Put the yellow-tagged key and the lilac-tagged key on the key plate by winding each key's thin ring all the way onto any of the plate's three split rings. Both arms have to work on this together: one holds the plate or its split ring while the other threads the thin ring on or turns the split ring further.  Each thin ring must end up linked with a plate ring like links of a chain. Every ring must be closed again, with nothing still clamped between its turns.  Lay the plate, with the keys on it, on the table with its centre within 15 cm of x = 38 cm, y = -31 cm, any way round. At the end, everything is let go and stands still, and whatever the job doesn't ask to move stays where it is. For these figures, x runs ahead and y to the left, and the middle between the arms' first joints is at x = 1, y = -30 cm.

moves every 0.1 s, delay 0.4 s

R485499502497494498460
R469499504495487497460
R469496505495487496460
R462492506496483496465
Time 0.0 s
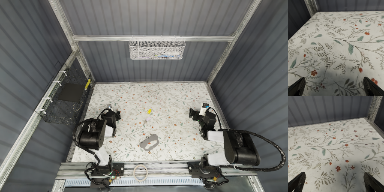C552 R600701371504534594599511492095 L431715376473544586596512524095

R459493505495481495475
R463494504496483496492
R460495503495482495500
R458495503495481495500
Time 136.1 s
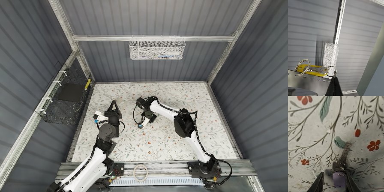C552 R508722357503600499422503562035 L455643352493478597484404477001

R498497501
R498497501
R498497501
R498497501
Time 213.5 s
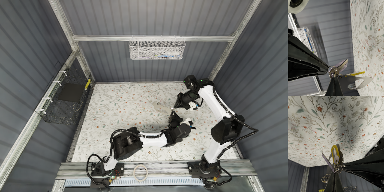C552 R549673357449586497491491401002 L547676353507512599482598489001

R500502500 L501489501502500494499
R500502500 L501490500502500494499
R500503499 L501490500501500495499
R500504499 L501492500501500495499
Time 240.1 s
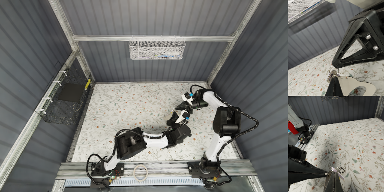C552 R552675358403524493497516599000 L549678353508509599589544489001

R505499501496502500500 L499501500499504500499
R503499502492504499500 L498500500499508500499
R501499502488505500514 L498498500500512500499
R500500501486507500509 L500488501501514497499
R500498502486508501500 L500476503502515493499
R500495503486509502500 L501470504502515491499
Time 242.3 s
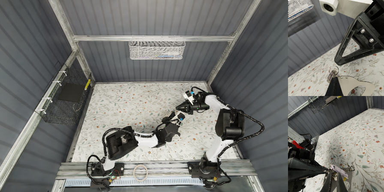C552 R553676358402519501510546588009 L548678352536510593582544463001

L501503500
L501503500
L501503500
L501502500
L501502500
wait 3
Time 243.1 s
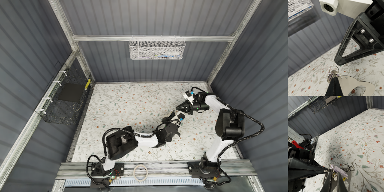C552 R553676358402519501510546588009 L548678352536510593582544463001

R498502499
R496502499
R494502499
R493499499
R494496499
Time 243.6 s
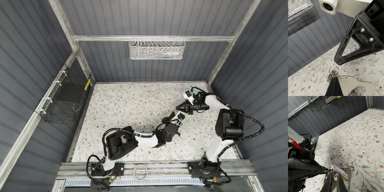C552 R553676358402519501510546588009 L548678352536511593582544463001

R494493499504499500500
R495492499504499500500
R496492499504499500500
R496492498504498500500
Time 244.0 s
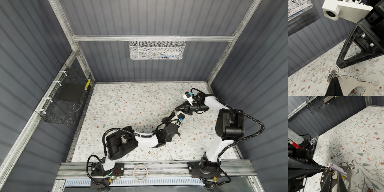C552 R553679358402519502511550586009 L548678352536511593582544463001

R496492498504498500500
R496493498503499500500
R497493499503499500500
R499495500
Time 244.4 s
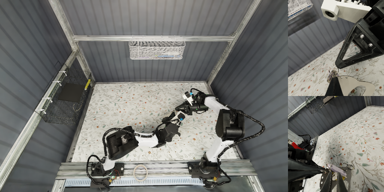C552 R553679359402519502512549586009 L548679352536511593582544463001

hold
hold
hold
hold
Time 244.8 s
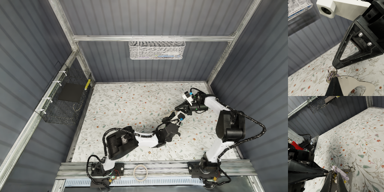C552 R552677358402519502511547588009 L548679352536511593582544463001

R501502501
R500502501
R500503501
R500503501
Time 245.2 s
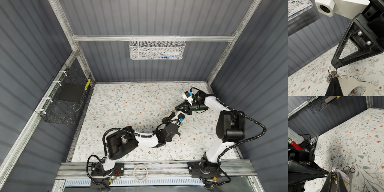C552 R551676358402519502511546588009 L548679352536511593582544463001

R500503501
R500503501
R500503501
R500502501
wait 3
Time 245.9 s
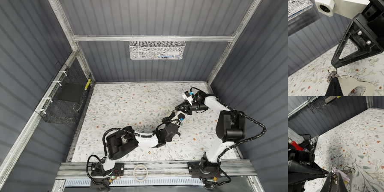C552 R551677358402519502510546588009 L548679352536511593582544463001

R500500498
R500499497
R500499497
R500499497
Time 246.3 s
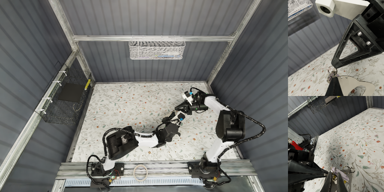C552 R552677358402519502510546588009 L548679352536511593582544463001

R499499497
R499499497
R499499497
R499498497
R499497498
R499497498
R499497498
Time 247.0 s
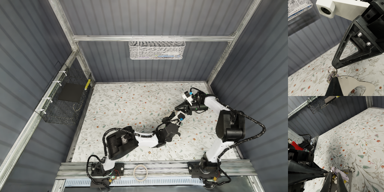C552 R551677358402519502511547587009 L548679352536511593582544463001

R499498499
hold
hold
hold
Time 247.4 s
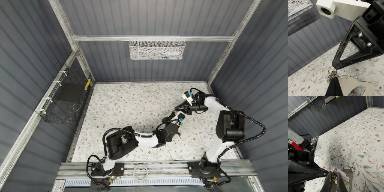C552 R551677358402519502511547588009 L548679352536511593582544463001

hold
R500501501
R499501501
hold
R499501501500500500495
R500501500500500500495
hold
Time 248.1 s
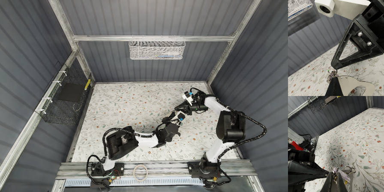C552 R551677358402519502510547588009 L548679352536511593582544463001

hold
hold
hold
hold
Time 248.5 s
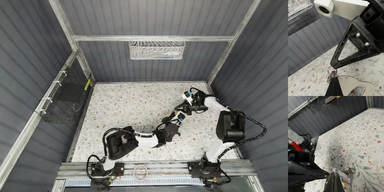C552 R551677358402519502510547588002 L548679352536511593582544463001

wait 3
R501499499508499499500 L501500500502494504499
R502497498516498499500 L501500500503489508499
R503496497522499496500 L501499501503486510499
R503494497526501494500 L499499500503486511499
R504494497523497488500 L499500501502485512499
R504495500519493482500 L499501502502484514499
R503499502510490482500 L498503502501486513499
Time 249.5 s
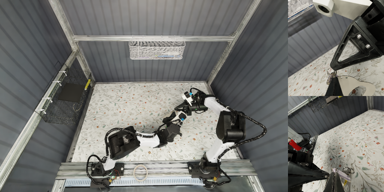C552 R551677357402519502510538592002 L549679353529510595583548470001

R502504499503489484500 L496507501500489513499
R501510496498492489500 L495509498499493511499
R502510495497495493500 L496510498499495510499
R502508496498497495500 L496507498499497507499
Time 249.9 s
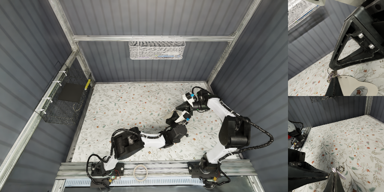C552 R552673357404529505511517598002 L551676353516508598583553482001

R501505498498498496500 L496504500499498505499
R501504500498499497500 L497504500499498505499
R501504501498499498500 L497503500499498504499
R500503501 L498502500500498503499
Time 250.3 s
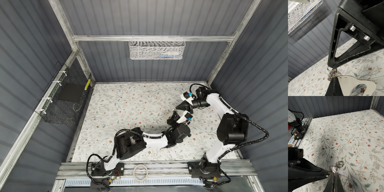C552 R552674357407538500505514599002 L550678353510509599580558486001

R500503501 L498502500
R501502501 L498501500
hold
hold
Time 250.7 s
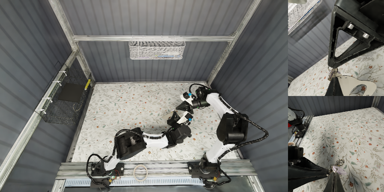C552 R553674357408539498504515599002 L550678352509510599578561487001

hold
hold
hold
hold
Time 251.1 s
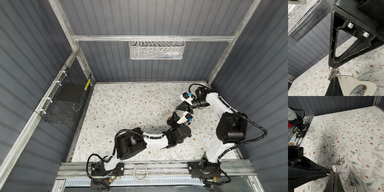C552 R552675357408540497504515599002 L550679352508510599578562487001

hold
R500500501497501498500 L499500501500504507499
R500501501494502496500 L498500501501507514499
R501502501492502494500 L498499501502511520499
R501502501491502494500 L497498501502513523499
R501500501492503494500 L497493501503515523499
R501498501492503494500 L498490501504515523499
R501498501493503494500 L498490501505515523499
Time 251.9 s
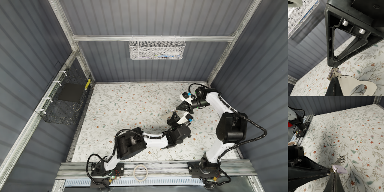C552 R553675356409542496504518598002 L550679352510510599573567486001

R501499501493503494500 L498490501505515523499
R501500500493503494500 L498490500506515524499
R500501500493502493500 L499491500506516524499
R500501500494503493500 L499490500508516523499
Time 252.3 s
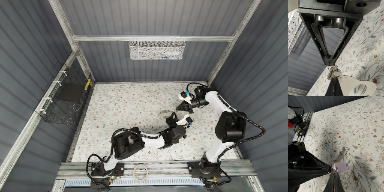C552 R553676357412547494507525597002 L549680353519510598553583481001

R500502500495503492500 L499490500508516522499
R500502499495503492500 L500490500509516522499
R500501500497503492500 L500488500510516521499
R500500499498504491500 L500486500511516520499
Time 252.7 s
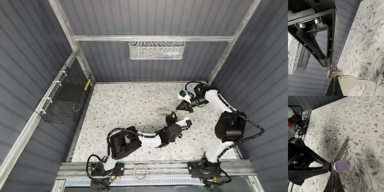C552 R553676357415552493510529595002 L549680353529511595529594480001

R500500499498505491500 L500486499511516520499
R500498499499504493500 L500484498509513513499
R500495499501503496500 L500482498506509505499
R500493499502502498500 L501482497504506500499
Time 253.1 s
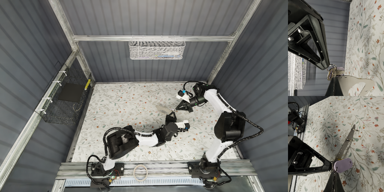C552 R553677357419558492514533593002 L549681354540513591500599486001

R500492499503501499500 L500483497503505497499
R500492499504501499500 L500483497502504496499
R500492500504501499500 L500483497502504495499
R499495500 L499485498502503496499
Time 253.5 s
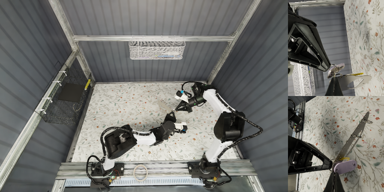C552 R553679357422562491518536592002 L549681354544514589486599491001

L500490499501502497499
R500503502 L500494500
R500505501 L501496500
R501505501 L501496499
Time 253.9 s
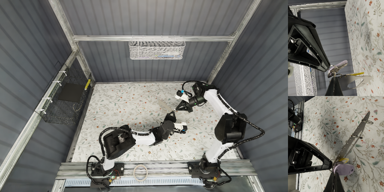C552 R553676356423563494519533592002 L549678353547512587486599493001

R501504501 L500496499
R501504500 L500496499
R501504500 L500496499
R501504500 L500496499
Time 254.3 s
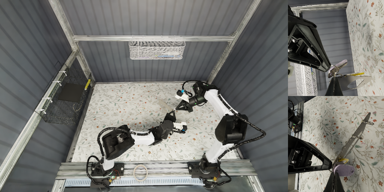C552 R553676356423563494520533592002 L549678354548512587486599494001

R501504501 L500496500
R500503501 L500496500
R500503501 L500496500
R500503501 L500496500
R501503501 L500496500
R500503501 L500497500
R500503501 L500497500
R500503501 L500497501
R501503501 L500497501
R501502501 L500497500
R501502501 L500497500
L500496500
L500496501
L500499500
L500501500
R500501500500500500511
R500500500500500500511
R500499499500500501507
R498494496 L501508499
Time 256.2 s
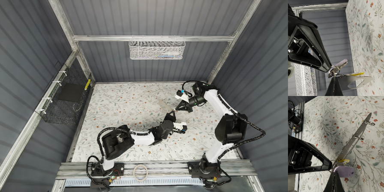C552 R552676356422563493519534592002 L548678353548513587486599493001

R497491495498500504500 L502517499498501505499
R496490495499499504500 L502522499497501507499
R499488495499500504500 L501522500497501507499
R502486497499500503500 L501521500497501506499
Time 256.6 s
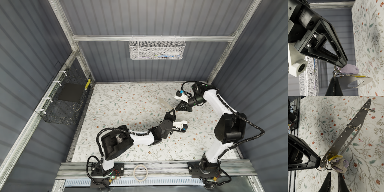C552 R554679358425566495521531593012 L548673354548507588493600496001

R506484499 L501520500493500498499
R508483501502500503500 L502517499490500490499
R508486501502500503500 L501512500489499485499
R507488500 L500507500488498481499
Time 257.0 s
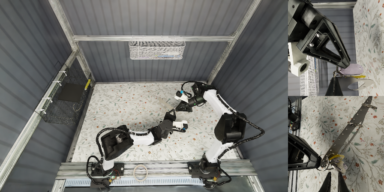C552 R553679357424565493520533592012 L548673354548507588493600496001

R506488500 L500505500487498479499
R506487501 L500505500487498478499
R505490501 L500504500485497474499
R504492501 L500504500483497470499
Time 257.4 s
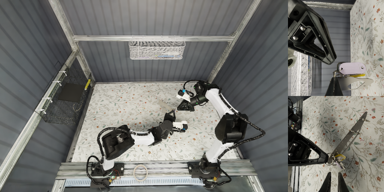C552 R556676357424565494521533592012 L548677354548510587501599488001

R502493501 L500504501482496467499
R501494501 L500504501481496466499
R500494502 L500504501480496465499
R500495502 L500503501480496464499
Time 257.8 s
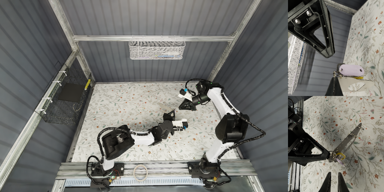C552 R558674357424565494520532592012 L548677353549510587524594476001

R500495502 L500503501480496464499
R500495502 L500503501480496464499
R500496502 L500503501486497474499
R500497501 L500503501491498484499
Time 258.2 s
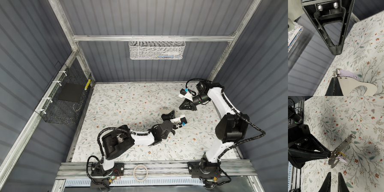C552 R558673356424565493520533592012 L548677353549510587553576461001

L500503500496499492499
L500503501498499496499
L500503501
L500503501
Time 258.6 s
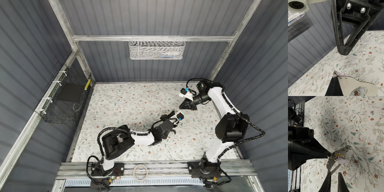C552 R558672357423563494519533593012 L548677353549510587573549453001

L500502501
hold
hold
hold
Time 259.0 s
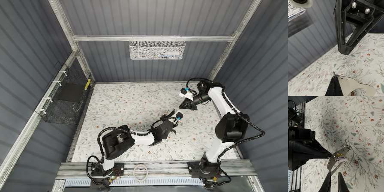C552 R558672357423563494519533593012 L548678353549511587576544452001

hold
hold
hold
hold
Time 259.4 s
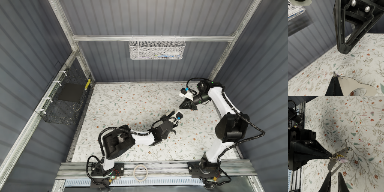C552 R558672357423563494519533593012 L548678354549510587576544452001

R510503504502502494500 L493501513495501500499
R519506507504505489500 L487502527491501500499
R523507508505506487500 L485502532489501500499
R528509509507508483500 L484497536487502497499
R531508510510509481500 L488490534485503495499
R528505507509508483500 L492486526487504494499
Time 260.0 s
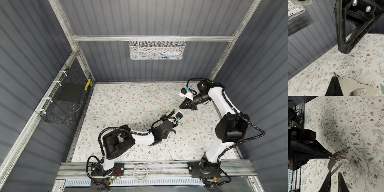C552 R560672358424564495521532593012 L547680356549513586576543450001

R531505508510511481500 L491487526485503493499
R534507510511513480500 L491490525482503493499
R538509512512516478500 L490493525479501492499
R541508515513518478500 L489497524476500491499
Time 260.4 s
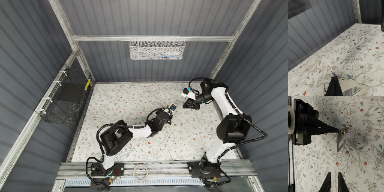C552 R568675360433574504531523592012 L541684370547525585577535447001

R542507517514519478500 L493506514474499492499
R542507519515520479500 L497514507471498492499
R542505519515521479500 L497522495477499496499
R542503521516522480500 L494526487483500499499
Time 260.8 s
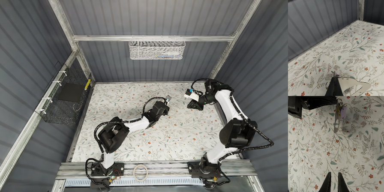C552 R575677361445582514543513590012 L537682378548535580579523443001

R542501521517523481500 L488521479488500502499
R543500522518524481500 L483514475490500503499
R533497519515519486500 L477510467490500505499
R523492517513513490500 L472514461488500507499
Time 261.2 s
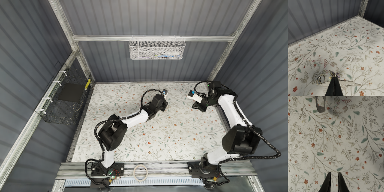C552 R586681364464589529557496582012 L536685381549548573581504442001

R515490514510508493500 L470521459487500509499
R511490509508506495500 L471527458486500510499
R509491506507505496500 L477525466488500508499
R508492505506505496500 L478526468489500508499
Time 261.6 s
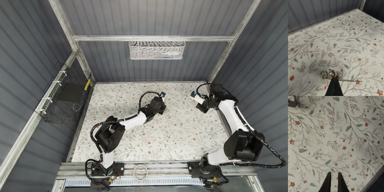C552 R595684367483589542569480570012 L531688374549554568581500442001

R506492504506504497500 L479523471490500506499
R504495504504502498500 L483515475493500505499
R502498502 L485518477493500504499
L487521478493500504499
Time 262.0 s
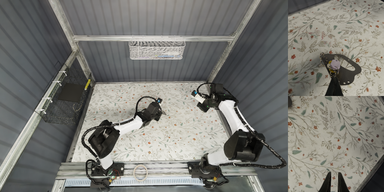C552 R596683368486588545570476567012 L524696365544565562581500442001

L488518481493500504499
L491516485494500503499
L494514489495500502499
L494518488495500503499
